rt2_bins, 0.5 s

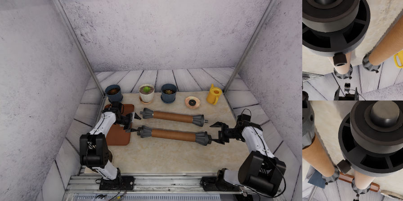R 258 -292 141, 36 60 -71, -93 16 -34, 75. L 319 180 155, 11 -74 -66, 96 -8 26, 75. Camera -123 50 924, 65 5 -76, 1 -100 -5

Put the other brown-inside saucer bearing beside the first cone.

0 170 117 135 76 108 166 37 101 161 122 192 131 138 39
